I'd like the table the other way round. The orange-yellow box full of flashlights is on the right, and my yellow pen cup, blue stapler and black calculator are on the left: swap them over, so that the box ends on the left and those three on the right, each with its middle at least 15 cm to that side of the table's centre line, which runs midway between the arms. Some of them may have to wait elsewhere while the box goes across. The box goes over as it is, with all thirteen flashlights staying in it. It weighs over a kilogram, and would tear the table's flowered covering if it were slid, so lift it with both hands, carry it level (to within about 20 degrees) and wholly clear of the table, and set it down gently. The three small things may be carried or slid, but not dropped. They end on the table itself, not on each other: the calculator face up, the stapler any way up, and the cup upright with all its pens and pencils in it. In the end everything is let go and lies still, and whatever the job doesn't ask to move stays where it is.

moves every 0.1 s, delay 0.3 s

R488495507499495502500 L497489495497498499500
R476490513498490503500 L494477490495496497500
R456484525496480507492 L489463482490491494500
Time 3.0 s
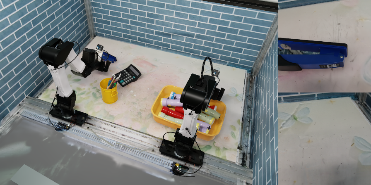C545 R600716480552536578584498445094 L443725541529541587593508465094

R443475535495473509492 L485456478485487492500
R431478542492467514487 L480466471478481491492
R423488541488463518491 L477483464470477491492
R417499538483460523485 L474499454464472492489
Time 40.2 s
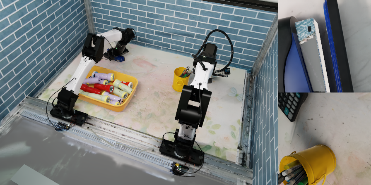C545 R584696471522580557506557418040 L457745572467587536572499569071

L499499499500500500460
L499499499499500500460
L499487499499500500460
L499475498
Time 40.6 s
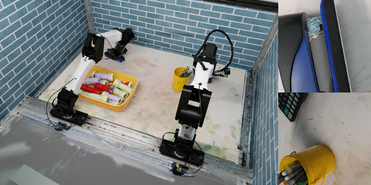C545 R584696471522580557506557418040 L457746572468587536572498569048

L506458490500503500490
L512441482501505500490
L521443474503508500490
L530441468506511498490
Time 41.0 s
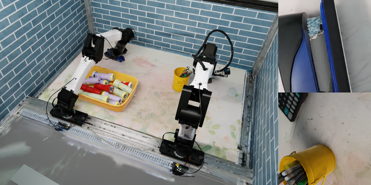C545 R584696471522580557506557418040 L457745571468589534573501569048

L526446477508509497490
L519453492509506496490
L509462507510502495490
L501468510509500496490
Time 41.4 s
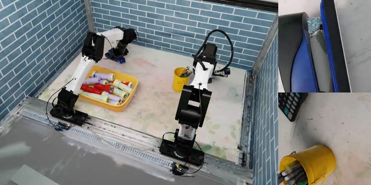C545 R584696471522580557506557418040 L462739560468589531579507561048

L499468509508499497490
L502465509508499497490
L503465508508500497490
L503469508508500497490
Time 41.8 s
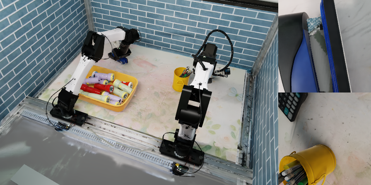C545 R584696471522580557506557418040 L464739559469589532580506560048

L502478505506500498490
L500490503503500500490
L499502501
L499508500
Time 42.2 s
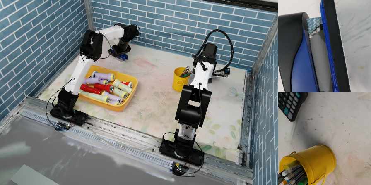C545 R584696471522580557506557418040 L465729561473588538580498560048

L499508500
L499508500
L500508500
L500509499
